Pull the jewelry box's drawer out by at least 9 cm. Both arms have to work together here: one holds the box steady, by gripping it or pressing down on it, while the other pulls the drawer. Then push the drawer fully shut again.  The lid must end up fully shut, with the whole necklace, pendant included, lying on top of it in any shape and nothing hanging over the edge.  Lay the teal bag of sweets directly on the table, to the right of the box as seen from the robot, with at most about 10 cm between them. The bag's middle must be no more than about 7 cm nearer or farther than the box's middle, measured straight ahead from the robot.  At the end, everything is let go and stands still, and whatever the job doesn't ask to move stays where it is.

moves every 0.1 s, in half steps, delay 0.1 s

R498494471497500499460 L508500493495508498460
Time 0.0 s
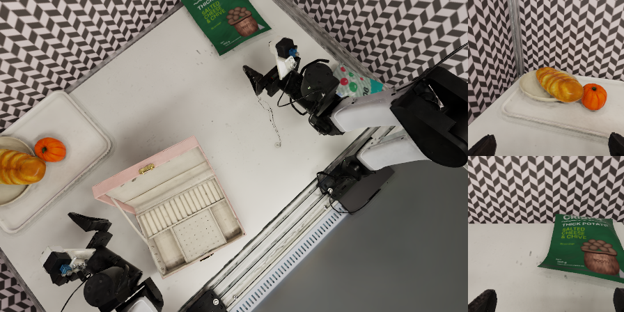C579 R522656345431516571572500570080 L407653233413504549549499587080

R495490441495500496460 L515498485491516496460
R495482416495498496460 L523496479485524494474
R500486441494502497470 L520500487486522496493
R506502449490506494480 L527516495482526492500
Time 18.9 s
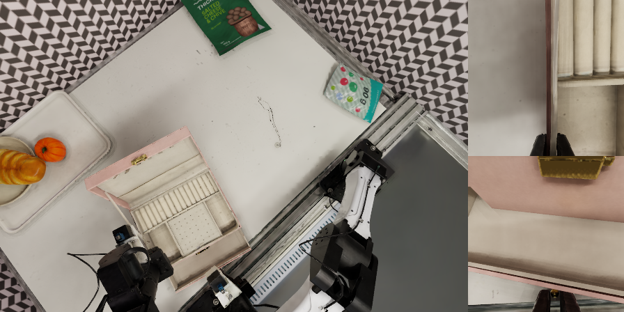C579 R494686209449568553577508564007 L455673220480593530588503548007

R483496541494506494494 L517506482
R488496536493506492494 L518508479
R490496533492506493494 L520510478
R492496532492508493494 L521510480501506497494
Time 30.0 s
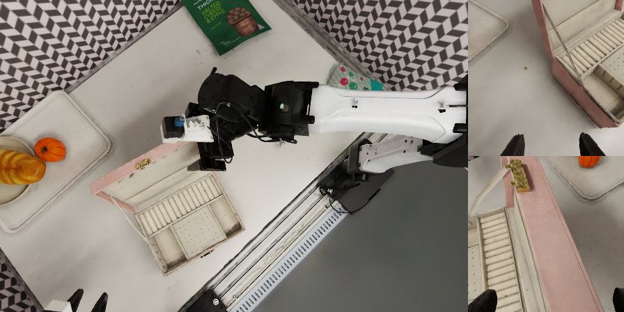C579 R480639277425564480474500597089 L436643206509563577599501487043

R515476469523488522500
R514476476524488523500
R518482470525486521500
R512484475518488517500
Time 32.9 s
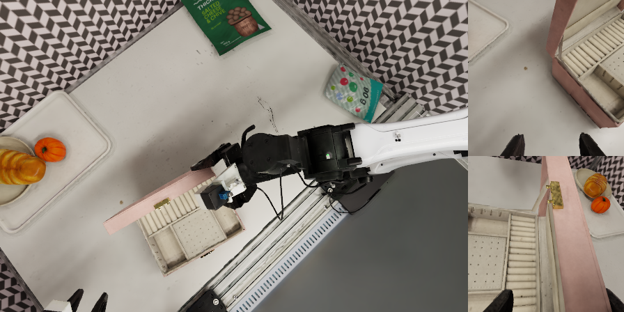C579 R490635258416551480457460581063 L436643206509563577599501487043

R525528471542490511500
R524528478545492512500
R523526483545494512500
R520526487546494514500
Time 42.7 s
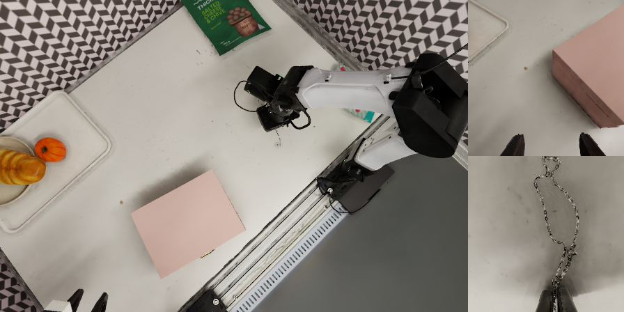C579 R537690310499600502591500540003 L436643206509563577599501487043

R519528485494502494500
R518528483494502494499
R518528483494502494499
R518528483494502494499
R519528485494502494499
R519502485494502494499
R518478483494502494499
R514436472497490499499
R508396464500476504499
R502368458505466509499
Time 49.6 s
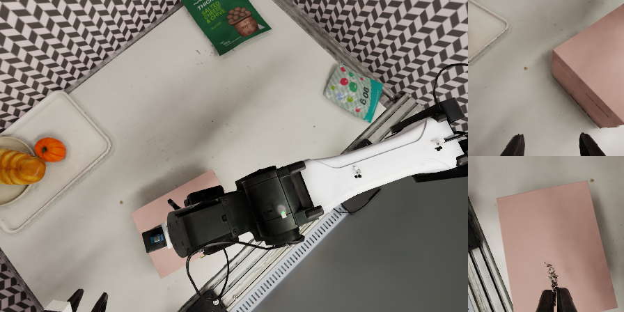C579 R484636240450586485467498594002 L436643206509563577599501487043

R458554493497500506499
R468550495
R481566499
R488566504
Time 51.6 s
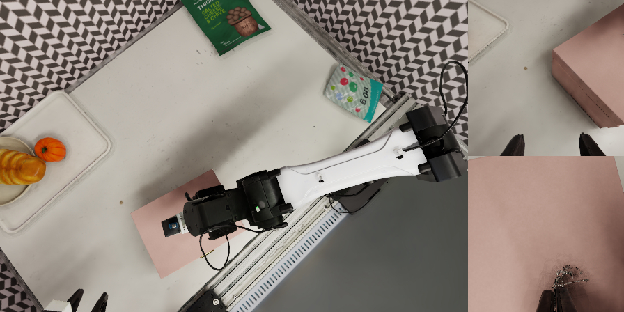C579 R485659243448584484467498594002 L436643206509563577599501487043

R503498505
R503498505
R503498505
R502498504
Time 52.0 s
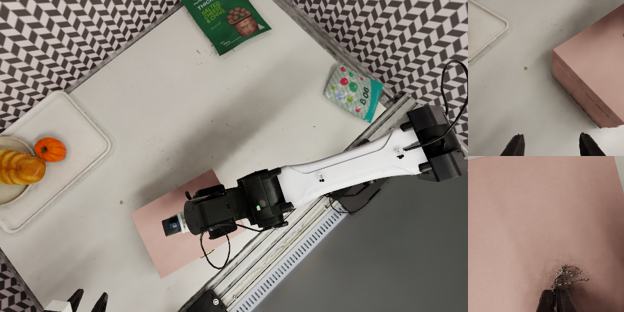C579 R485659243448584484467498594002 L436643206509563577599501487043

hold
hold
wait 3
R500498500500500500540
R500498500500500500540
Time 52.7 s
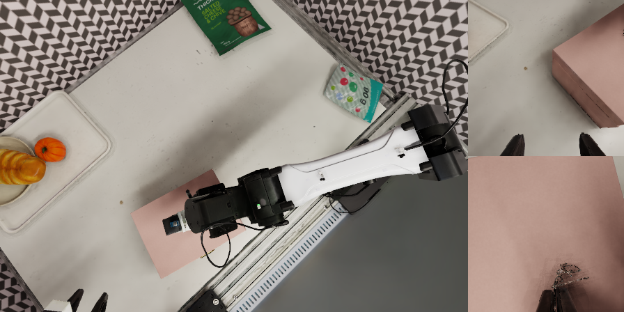C579 R485659244448584484467498594029 L436643206509563577599501487043

R500498500500500500540
R500498500500500500540
R500498500500500500532
R500498500500500500513
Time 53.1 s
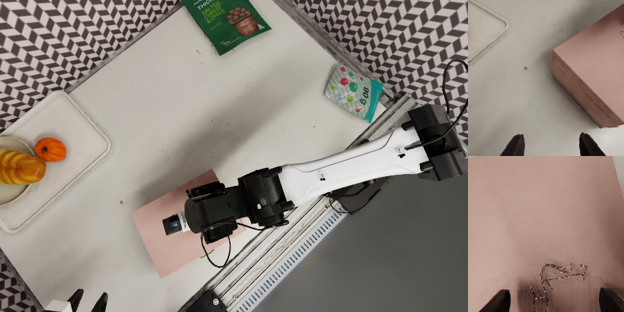C579 R485659244448584484467498594080 L436643206509563577599501487043

hold
hold
hold
hold
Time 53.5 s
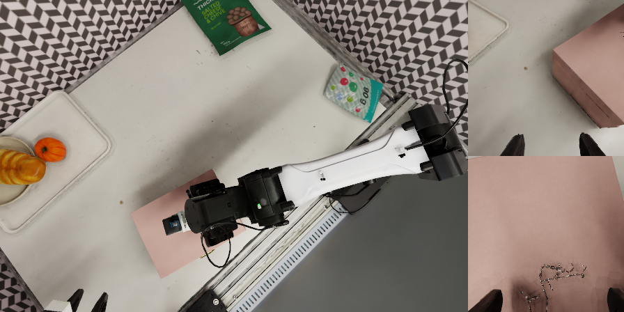C579 R485659244448584484467498594080 L436643206509563577599501487043

hold
R500458500
R500418500
R519426519497508499500
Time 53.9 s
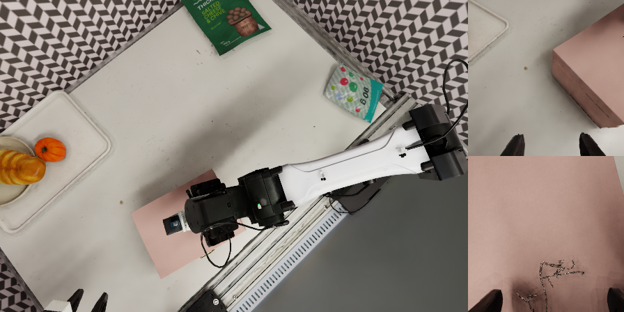C579 R485653244448584484467498594080 L436643206509563577599501487043

R543456538497516495500
R572504557497522486500
R562530546499520482500
R562538546498522480500
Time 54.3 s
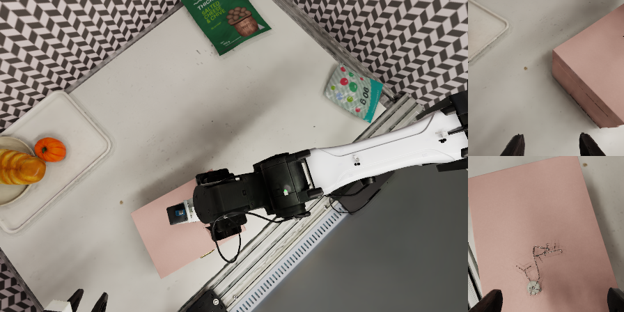C579 R492648251448584486474500596080 L436643206509563577599501487043

R560534547498524483500
R570530558496526484500
R554520546496522488500
R554520546496522488500
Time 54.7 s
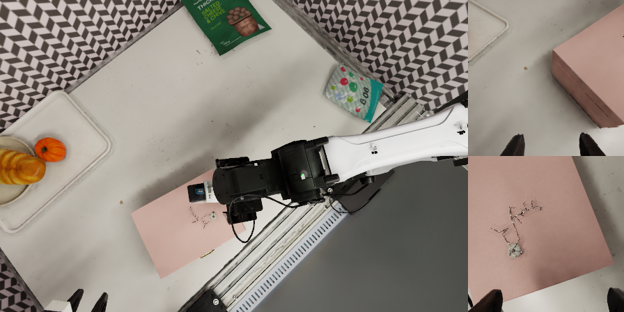C579 R502651259452587490484503599080 L436643206509563577599501487043

R557526546497522486500
R570532553496526484500
R557526542497522486500
R558524539495520487500
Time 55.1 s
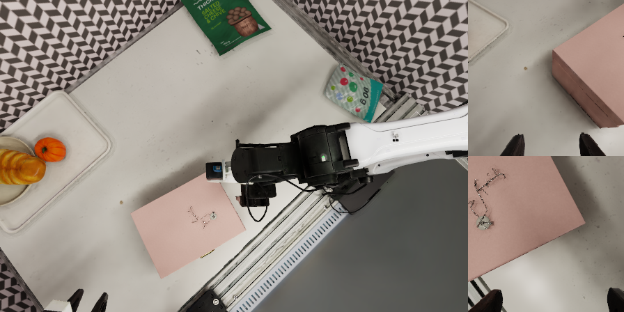C579 R511653267454589494496504600080 L436643206509563577599501487043

R560528543494522485500
R572534552495524482500
R559528541496520484500
R558526537493518483500
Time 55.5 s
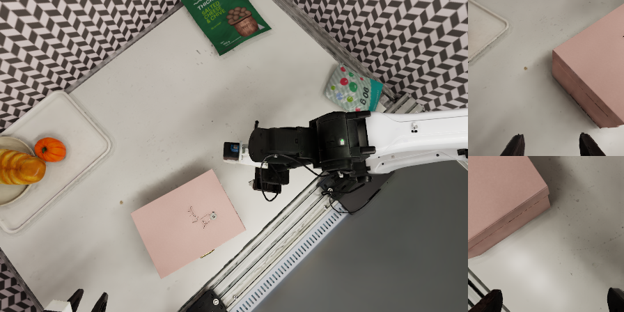C579 R520655276458591498509506599080 L436643206509563577599501487043

R562528539493520483500
R576532548492522481500
R562528535495516482500
R561528533495514482500
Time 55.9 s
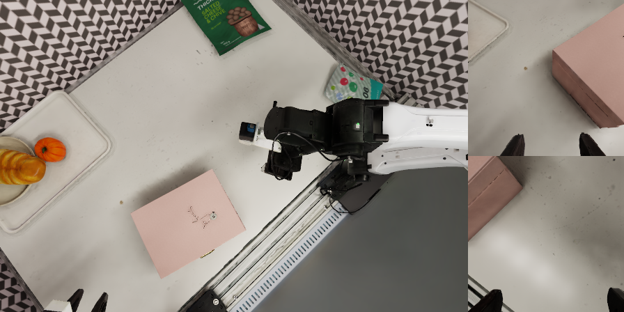C579 R529657283461592501521508597080 L436643206509563577599501487043

R565530535493514483500
R577534545492518481500
R563526532493512483500
R560526527493508483500
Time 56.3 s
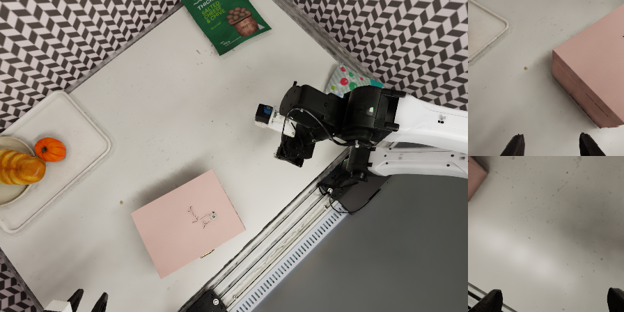C579 R539659292467594504534508594080 L436643206509563577599501487043

R563528532492510481500
R575532541490516482500
R561526528491510484500
R559526525490506485500
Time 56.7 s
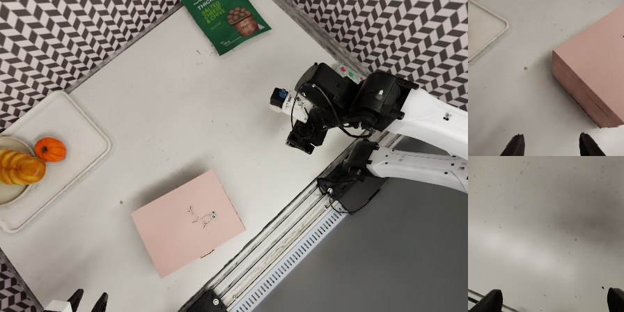C579 R549662300472596506545507589080 L436643206509563577599501487043

R560526527490506485500
R570530537489512483500
R555528522489508483500
R554528521487506484500
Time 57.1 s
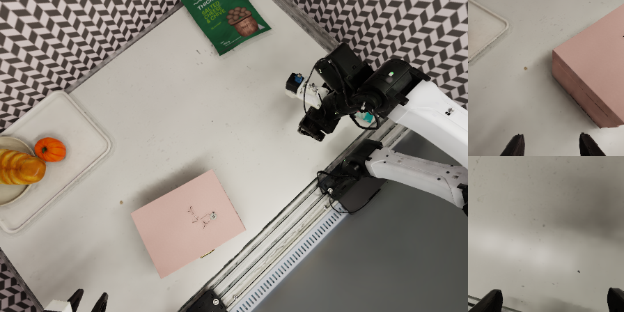C579 R558664308478597507554506584080 L436643206509563577599501487043

R557528526488508486500
R571530539487514484500
R553526526487508489500
R551524527489506488500
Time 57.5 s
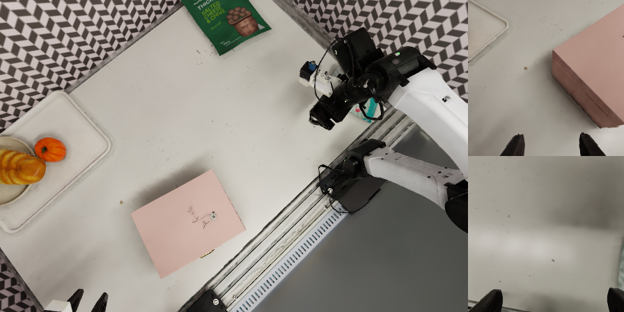C579 R568667314484599506563506577080 L436643206509563577599501487043

R554520532489508488500
R566522546491514487500
R550516541493508488500
R548512547496508488500
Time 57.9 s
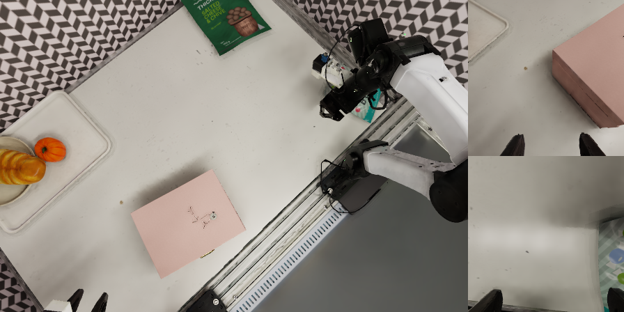C579 R577670319489599502571506570080 L436643206509563577599501487043

R553512551496510488500
R564514559496516488500
R553514547496512488500
R543512541497508490500
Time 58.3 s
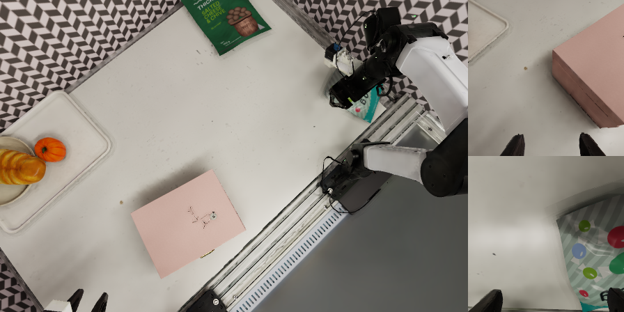C579 R586671327494600502577504564080 L436643206509563577599501487043

R537510535497506490500
R536510533495508491500
R534510529495508491500
R529510523494506494500
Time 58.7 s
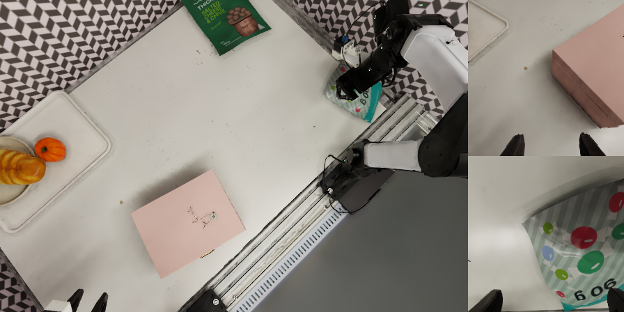C579 R591672332497600502580501560080 L436643206509563577599501487043

R523510517494504494500
R519510515494504494500
R517508514495504496500
R517508514495504496500
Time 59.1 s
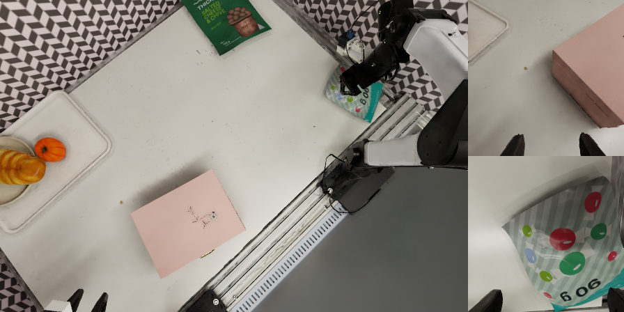C579 R593673334499600501581500558080 L436643206509563577599501487043

R518508516495504496500
R513510511494502497500
R510508506494500497500
R505508502494500497500
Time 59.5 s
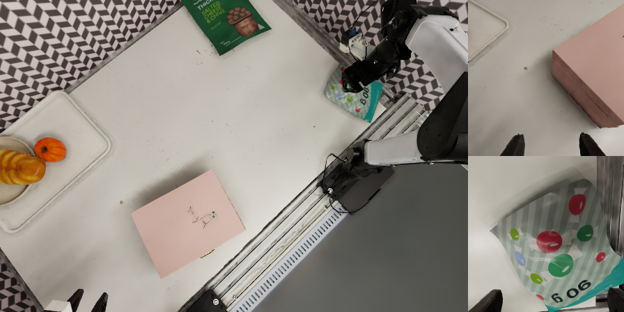C579 R595673336500600501582500557080 L436643206509563577599501487043

R504506500495500498500
R503506501
R503506501
R503506501
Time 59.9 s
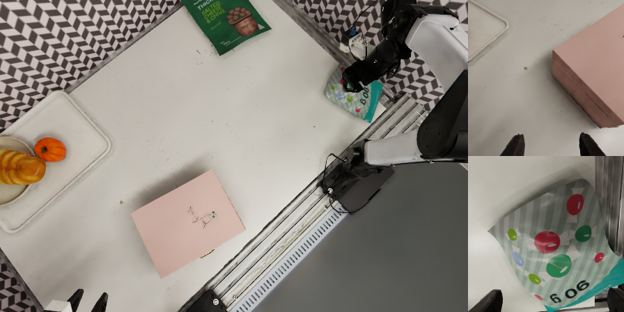C579 R595674336500600501582500557080 L436643206509563577599501487043

R502504499
hold
hold
hold
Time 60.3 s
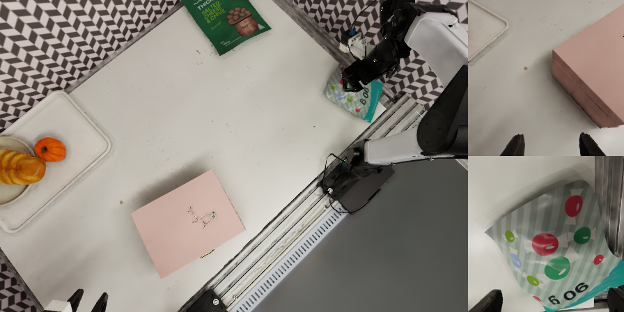C579 R596674336500600500582500557080 L436643206509563577599501487043

R516526500
R532550501
R530564500
R516566496
R502560499
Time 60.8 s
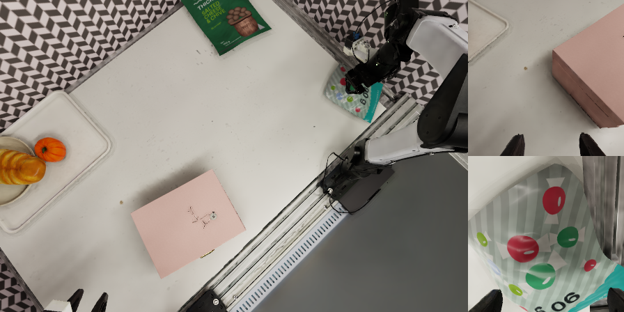C579 R600681336500600498584501555080 L436643206509563577599501487043

R498556501
R497540499
R495532496
R468530483
